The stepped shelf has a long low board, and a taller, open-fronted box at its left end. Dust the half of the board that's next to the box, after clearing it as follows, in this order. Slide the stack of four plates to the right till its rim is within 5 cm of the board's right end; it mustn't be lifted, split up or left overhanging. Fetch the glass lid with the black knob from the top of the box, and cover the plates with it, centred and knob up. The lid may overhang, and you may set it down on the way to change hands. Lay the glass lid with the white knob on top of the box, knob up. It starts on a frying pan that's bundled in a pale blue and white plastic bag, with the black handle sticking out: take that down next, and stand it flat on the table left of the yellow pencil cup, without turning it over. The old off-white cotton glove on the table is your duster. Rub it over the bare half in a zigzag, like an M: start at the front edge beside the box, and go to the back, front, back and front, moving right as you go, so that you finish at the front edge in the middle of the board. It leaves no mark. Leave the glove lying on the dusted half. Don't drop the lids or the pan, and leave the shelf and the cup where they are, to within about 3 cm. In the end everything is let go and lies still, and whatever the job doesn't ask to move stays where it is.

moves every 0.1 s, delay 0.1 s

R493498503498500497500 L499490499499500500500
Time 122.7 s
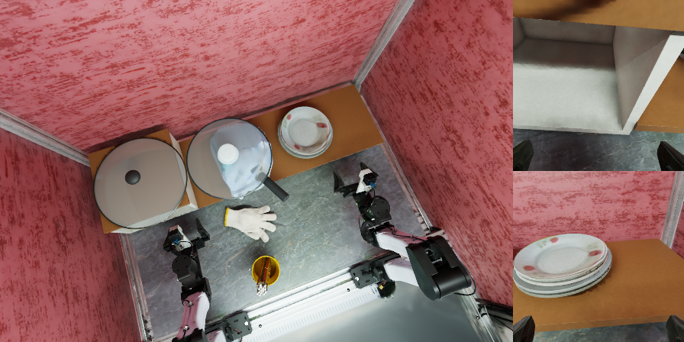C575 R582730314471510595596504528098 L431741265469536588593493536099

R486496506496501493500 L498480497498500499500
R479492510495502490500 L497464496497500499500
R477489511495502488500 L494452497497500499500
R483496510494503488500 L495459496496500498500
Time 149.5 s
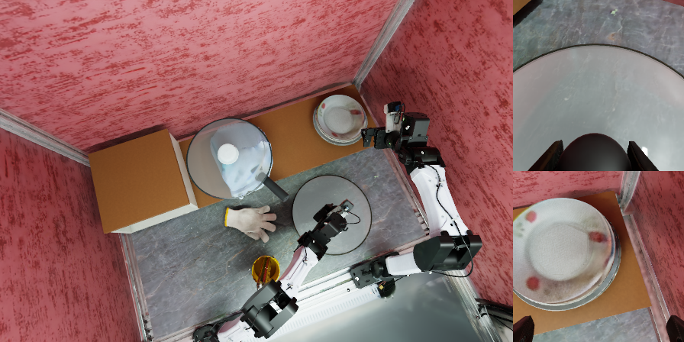C575 R605714344492574566599500513099 L579748281559557557571498429080

L490519491493500507500
L485532486489500511500
L484536485488500512500
L485536485488500512500
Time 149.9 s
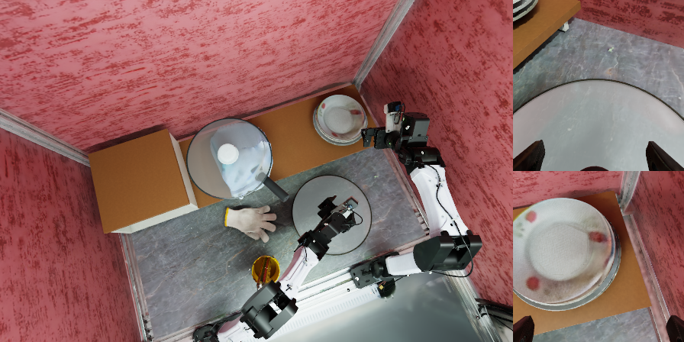C575 R605714344492574566599500513099 L580744282561552560570499429081

L485534486489500512500
L486531487490500510500
L486518486491500509500
L485506486493500507500
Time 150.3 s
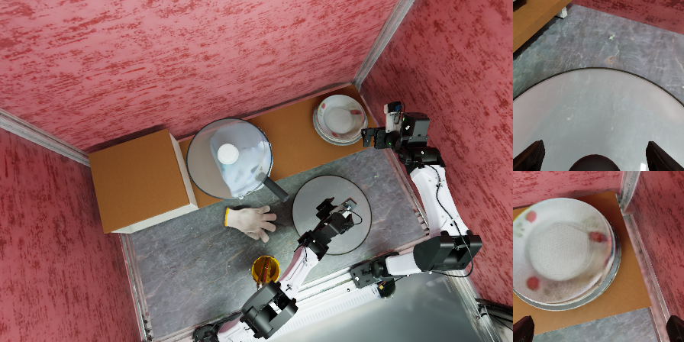C575 R605714344492574566599500513099 L578749281558558557570499429081

R499502496500499500500 L486485486495500506500
R497503491500498500500 L487466488497500503500
R497503489 L489458490
R495501488501497500500 L492457492498500502508
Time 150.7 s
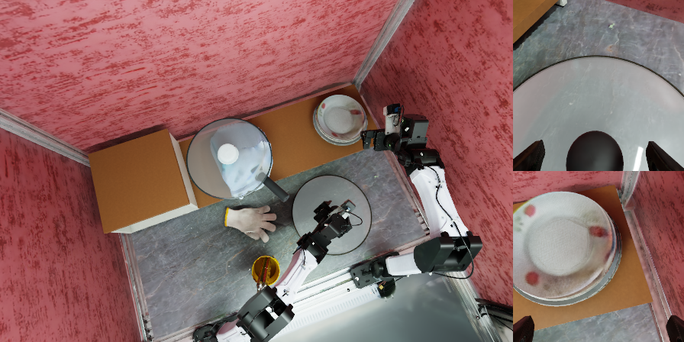C575 R605716341491576564599500513099 L575741277557561555570499429081

R493500488503496500500 L494460495497500503508
R492501486503495500500 L496460496497500503505
R491502485503494500500 L493457497497499503506
R491500486504494500500 L488456497497498503506
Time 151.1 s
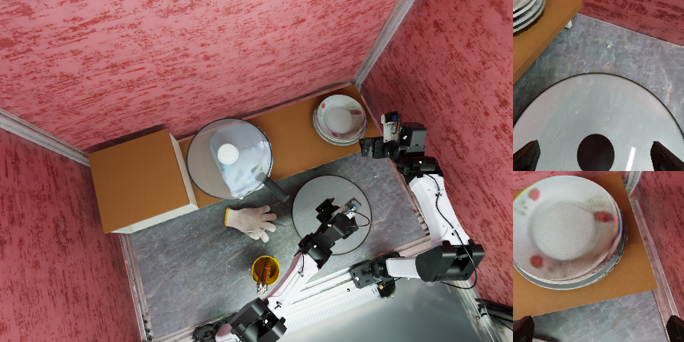C575 R603718335490577564599500515099 L575728277557561556570499429091

R491500487504494500500 L486457499497498503500
R489501484504493500500 L476463502497496503500
R488503482504492500500 L468469505496494503500
R490501488503493500500 L469483505496494503500
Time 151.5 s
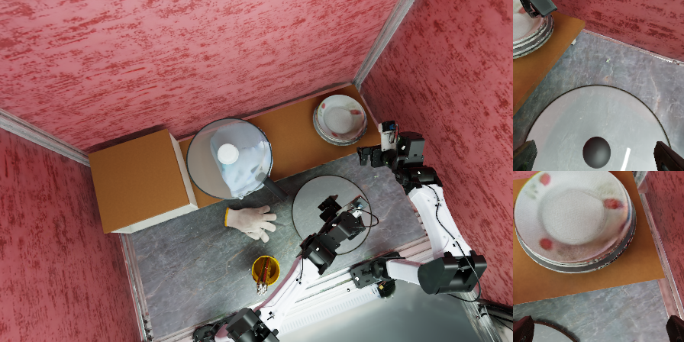C575 R601720328488576564598500519099 L572715278556560557571499430094

R490501487503493501500 L465486509497493503500
R489502485504493501500 L462488510497492502500
R487507477503492501500 L456490512498490502500
R486506476503492500500 L450491514498489501500
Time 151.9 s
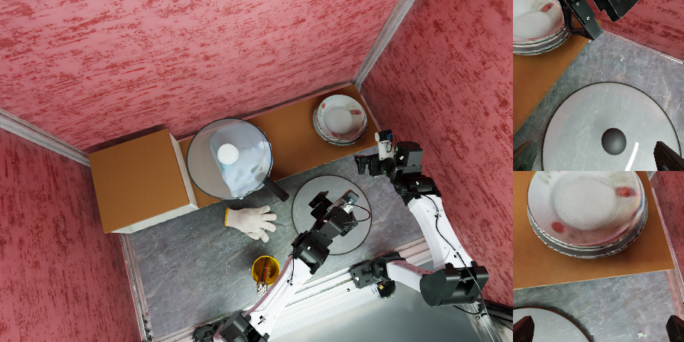C575 R598723320484576563597500524099 L562710282552561560576499435094

R486504478504492500500 L448497514498489502505
R487504479504492501500 L449503514497489502505
R487506478503492501500 L451507514497489502500
R487506478503492501500 L451508513497489502500
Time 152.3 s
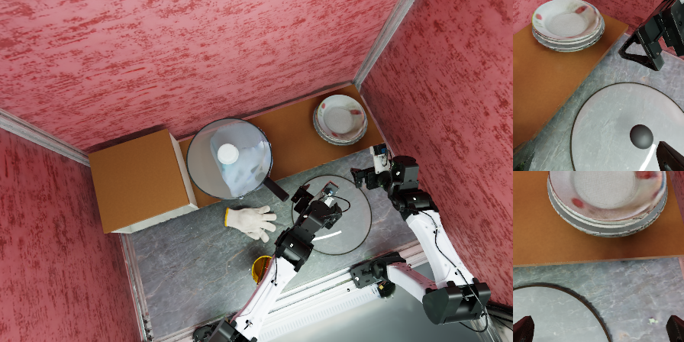C575 R595725311481575563596500530099 L547708287545561565582499443097

R486507477503492501500 L452505513498489501500
R486507476503492501500 L453501514499489500500
R487507476502492500500 L453499515500489500500
R487507477502492500500 L453499515500489500500
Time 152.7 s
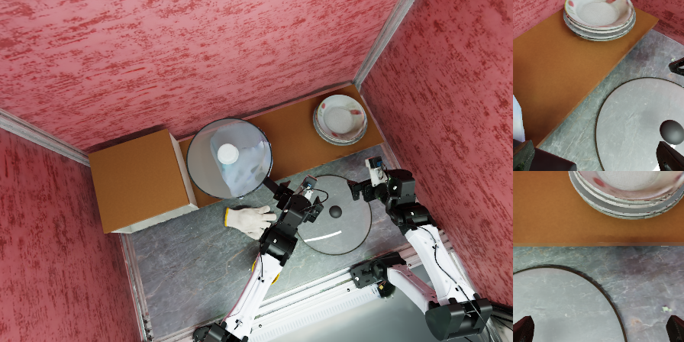C575 R591728302476574563593500536099 L533709292538562568588499452097

R487508477502492500500 L453500515500489500500
R488510475501492500500 L454501515500489500500
R488510474501493500500 L454501515500489500500
R489509474501493500500 L454501514500489500500
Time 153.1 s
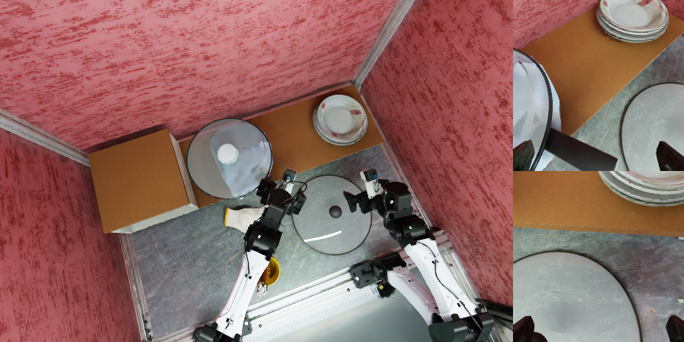C575 R588730293471573562591499543099 L519710297530562572593499462097

R489511473500493500500 L453501514500490500500
R491513473499495500500 L453501513500490500500
R492514473498495499500 L454501513500490500500
R492514472498496499500 L455501513500490500500
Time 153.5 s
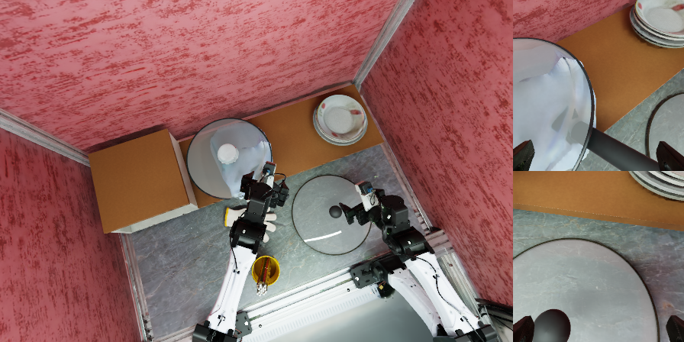C575 R583733284465571561586499551099 L504710302522561576596499473097

R493514472498496499500 L456502513500491500500
R493515472498497499500 L455503514500491500500
R495516472497498499500 L455504516499490500500
R495515474497498499500 L458505516499491500500
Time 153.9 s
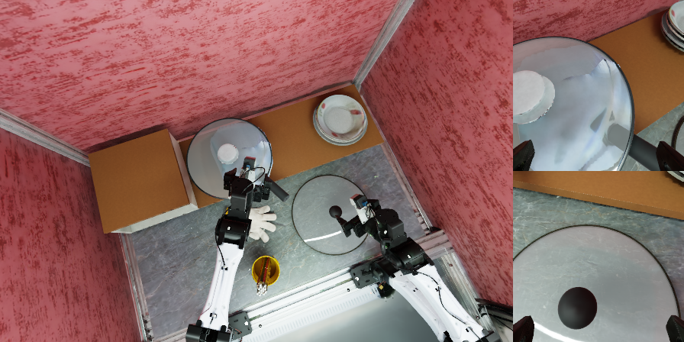C575 R579736275460570559582499557099 L490709306514560579599499483097

R499512482497500499500 L471505514499494500500
R501510488497502498500 L475508513498494500500
R502509493497502498500 L478510513498495500500
R501509493497502498500 L477510513498495500500
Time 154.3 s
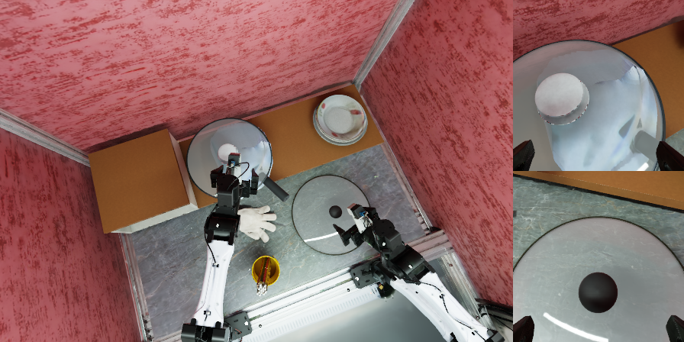C575 R577737269458570558580499560099 L482708309509559580599499489097

R502507494 L477509512498495500500
R502505496 L483508509498496500500
R503505499 L487508509498497500500
R503505501 L488508508498497500500
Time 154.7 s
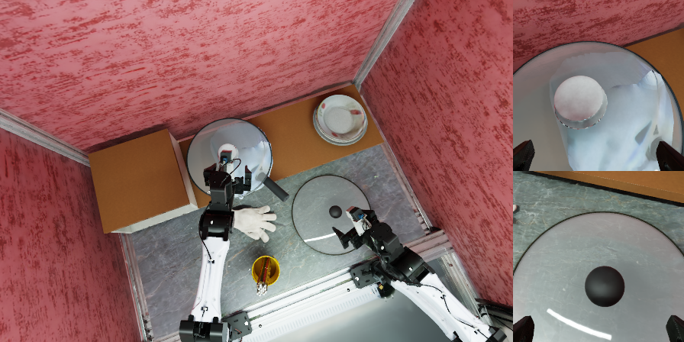C575 R577738268458570557580500559099 L476708311506559580600499493097

R503504501 L486509509498497500500
R502504501 L485510508498497500500
R502503501 L485510508498497500500
R502503501 L487509509498497500500
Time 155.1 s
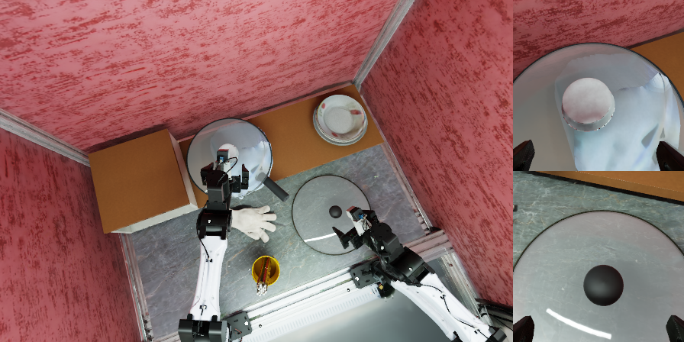C575 R578738268459570558581500559099 L473709312504559580600499495097

R501503500 L489508508498497500500
R501502500 L492508507498498500500
L493509506497498500500
L493509505497498500500
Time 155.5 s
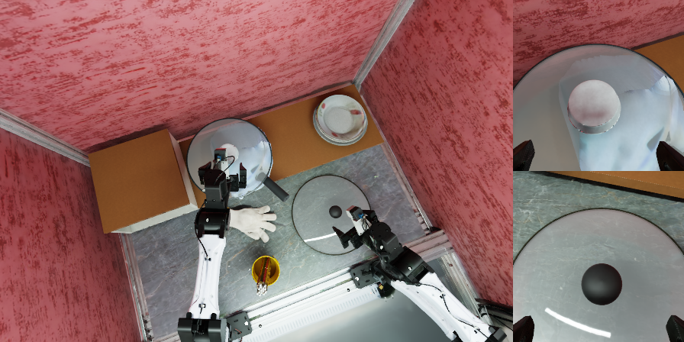C575 R578739268460571557581500558099 L472708312504559581600499496097

L493510505497498500500
L493511504497498500500
L495512502497499500500
L497508501
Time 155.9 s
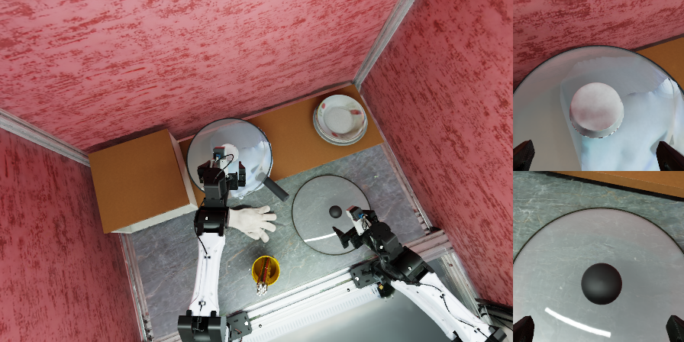C575 R578739268460571557581500558099 L471710314503560580600499497097

L499503499
hold
hold
hold
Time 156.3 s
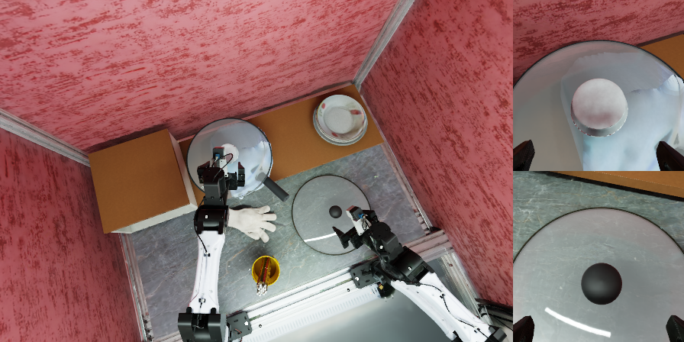C575 R578739268460571557581500558099 L471711314503561579600499497097

R497507505
R494514510
R489523517501499501490
R483523523503499502490
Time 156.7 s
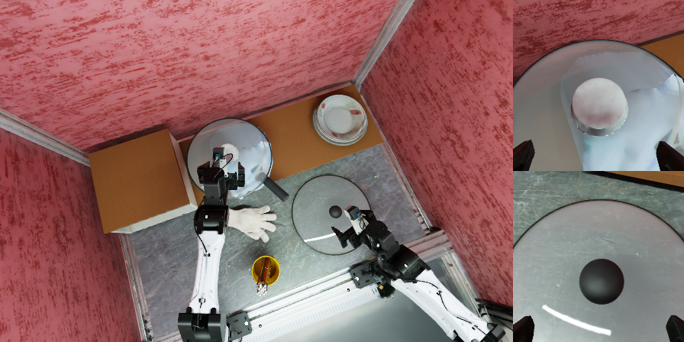C575 R578745268463575554582499558095 L471711314503561579600499497097

R480516527506499504485
R477508529508498506490
R478499527509498508490
R480494524509498508495
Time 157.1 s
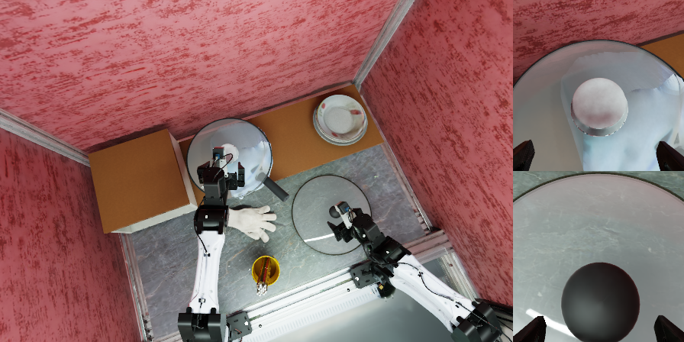C575 R574755274464577553582499558079 L471711314503561579600499497097

R488495515507499505460
R493495509505499503460
R496496504503499502460
R496497503502498502460
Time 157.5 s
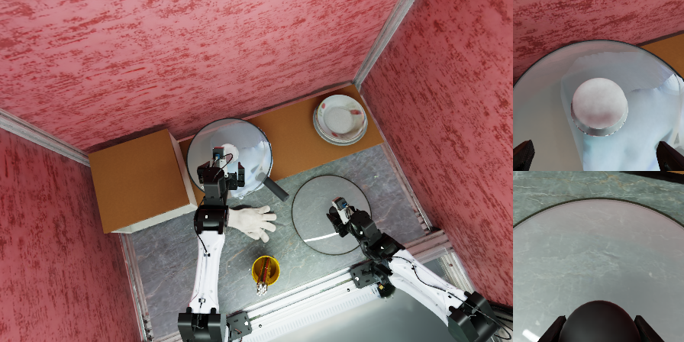C575 R572754277462574556582499557048 L471711314503561579600499497098

R496496503502498502460
R496496503502498502460
R496490502502498502490
R496483501502498502490
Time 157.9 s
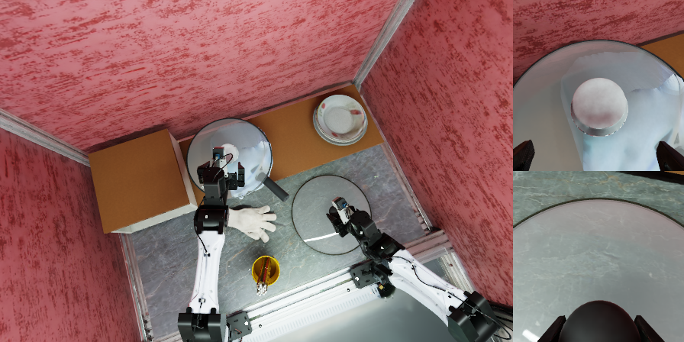C575 R572754277462574556582499557048 L471711314503561579600499497098

R497469501502498502490
R497455501502498502490
R494435503503499503490
R490417509506499505490
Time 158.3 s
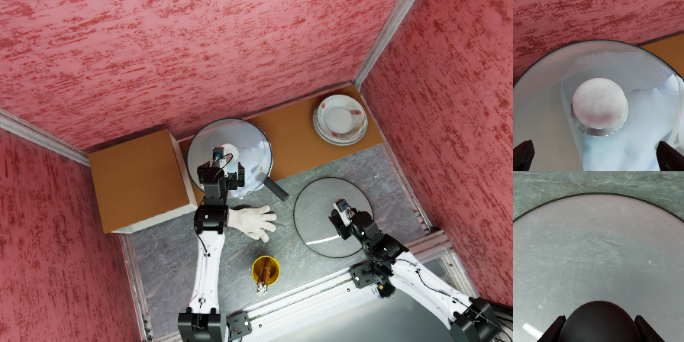C575 R575753273466580550581499558048 L471711314503561579600499497098

R487423514510500508490
R485419519514500510490
R485420518515500511490
R487430517513500510490
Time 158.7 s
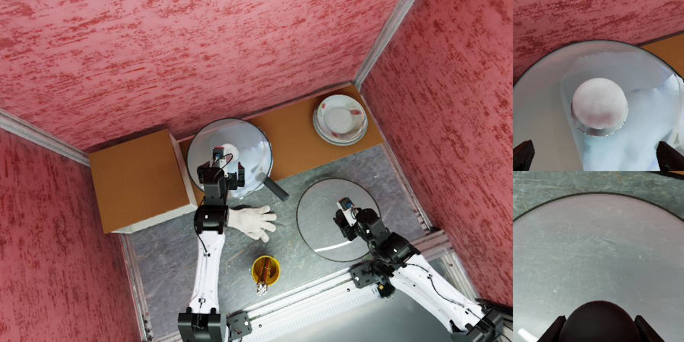C575 R576742272468583546581499558048 L471711314503561579600499497098

R486431519515500511490
R486434519516500511490
R485440518515500511490
R485443520516500512490
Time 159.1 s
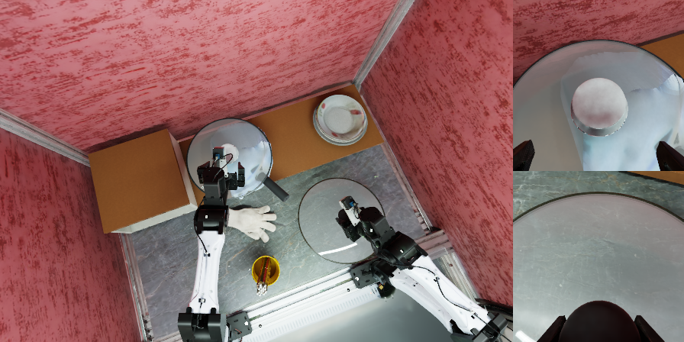C575 R576736271469584545581499558048 L471711314503561579600499497098

R484447521517500512490
R484449521517500512490
R484448522517500512490
R483448522517500513490
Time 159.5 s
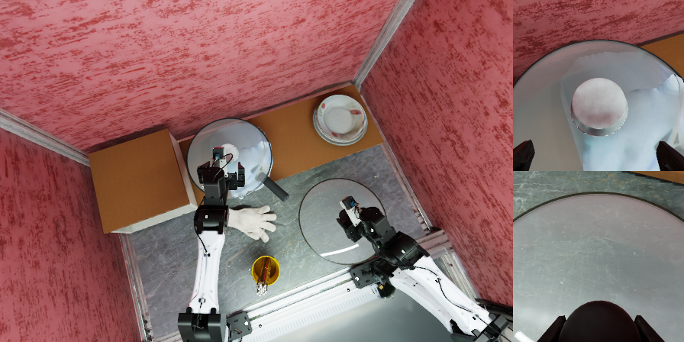C575 R576735271469584545581499558048 L471711314503561579600499497098

R483450521517500513490
R486458519515500511490
R488470515511500508490
R491483512507500505490
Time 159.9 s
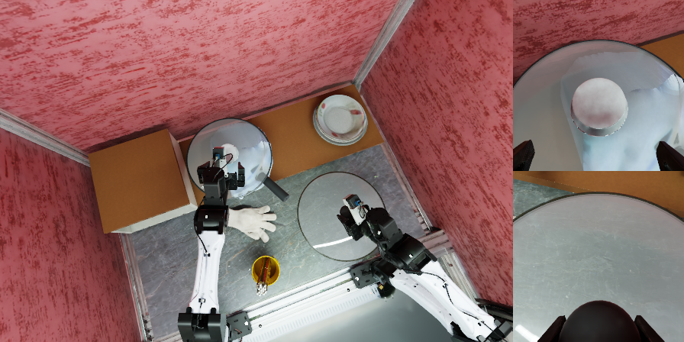C575 R573725274462576554581500558048 L471711314503561579600499497098

R494492508504500503490
R496496505503500502490
R497498504
R498499503
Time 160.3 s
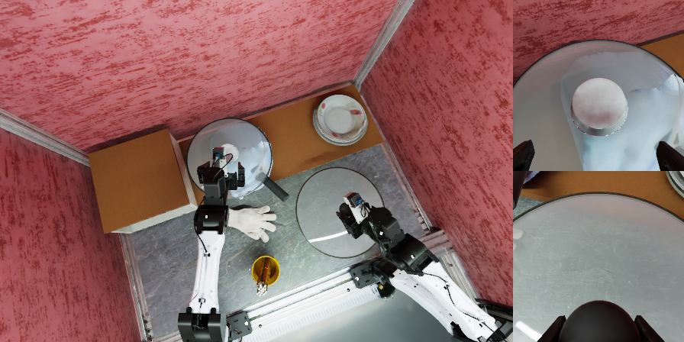C575 R572723276460573556581500558048 L471711314503561579600499497098

R499500502
hold
hold
R501502500
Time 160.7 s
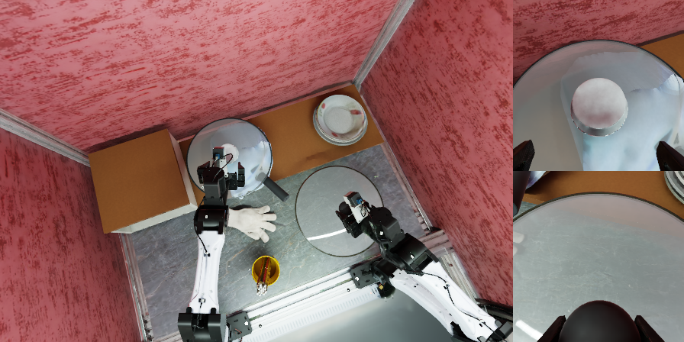C575 R572722276460572557581500558048 L471711314503561579600499497098

R501502500
R501502500
R501502500
R501502500
hold
R501502500
R501499507
R502497513499502499490
R502491525499503500490
R503482534501504501490
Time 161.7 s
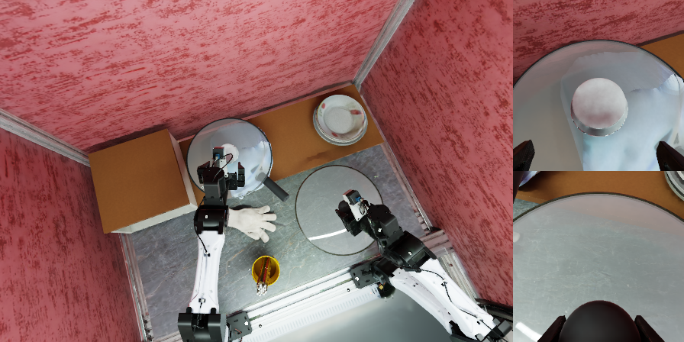C575 R573725279464575555583499556048 L471711314503561579600499497098

R501472542503504502490
R498468544505503503490
R497470544504502504490
R498475543503501504490
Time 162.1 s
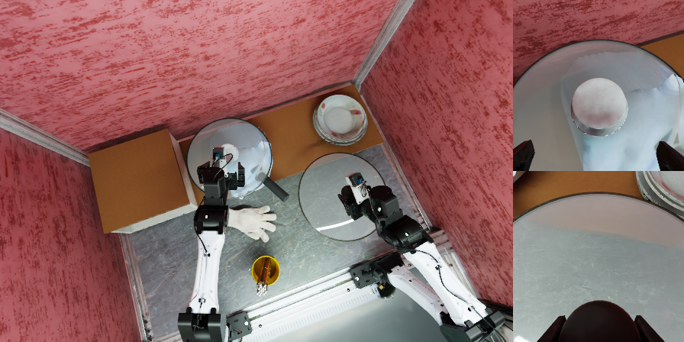C575 R575720293469575559587498549048 L471711314503561579600499497098

R499481542502502503490
R500484541502502502490
R499485541502502502490
R499485542502502503490
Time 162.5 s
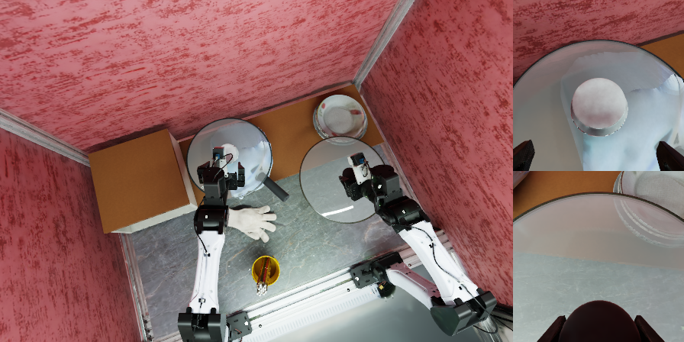C575 R576718307472575560590498544048 L471711314503561579600499497098

R500485544503503503490
R500485545503503503490
R500485544503504503490
R500485544503504503490
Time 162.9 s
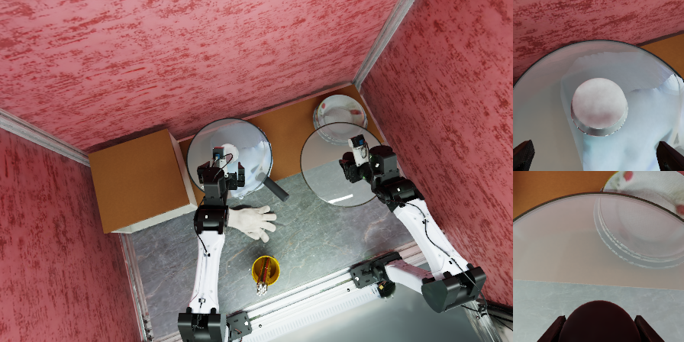C575 R578718322476575561592498539048 L471711314503561579600499497098

R501485544503504503490
R503485544503505503490
R504485544503506503490
R504485544502506503490
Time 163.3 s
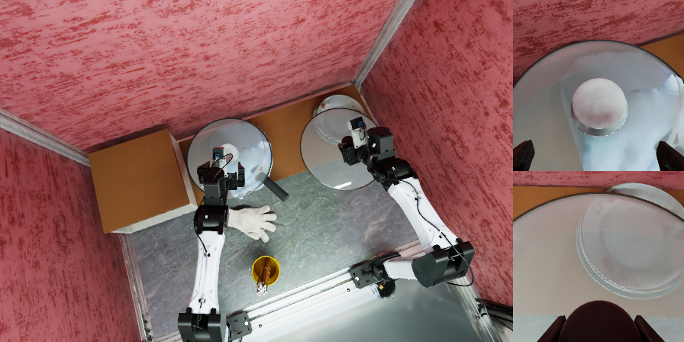C575 R579718337479575563594498534048 L471711314503561579600499497098

R505485544502507503490
R505486542501507502490
R507488539500507502490
R508490537499508502490
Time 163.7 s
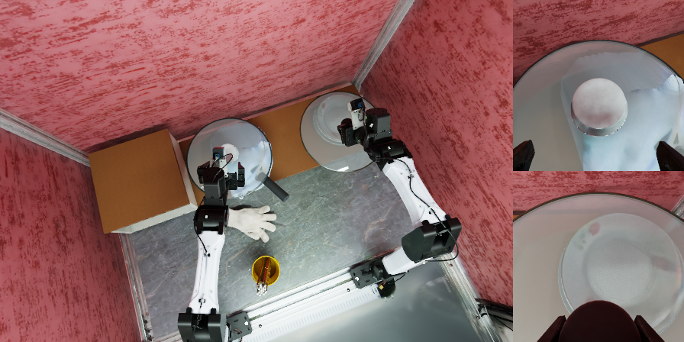C575 R579717353481572567596498529048 L471711314503561579600499497098

R509492535498508502490
R509494534498508501490
R508501526498507501490
R508508518498506501490
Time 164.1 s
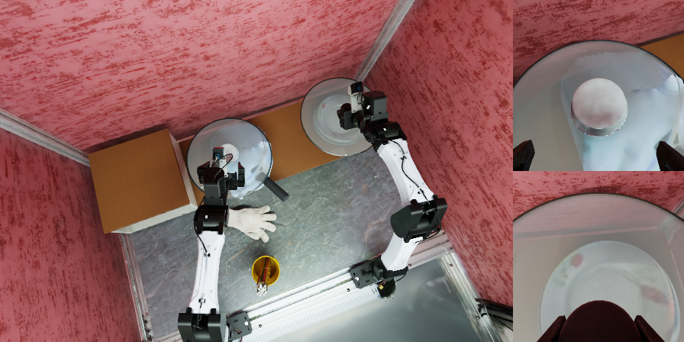C575 R580719368485571568597498523048 L471711314503561579600499497098

R507514506497504501490
R505515501498503501490
R503504499500503502490
R502501499502502502490
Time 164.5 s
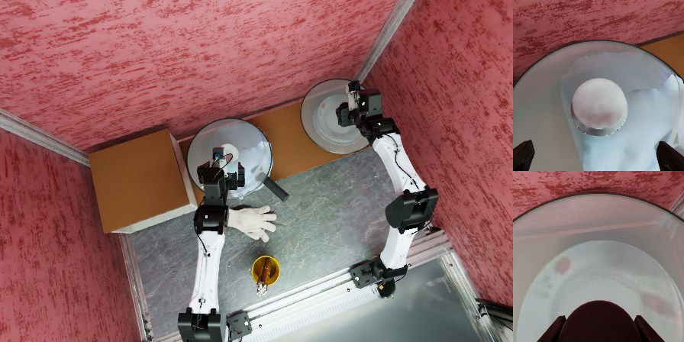C575 R582727370487575565598498521048 L471711314503561579600499497098

R502501499502502502490
R502502499502502502490
R502499498
R502498498
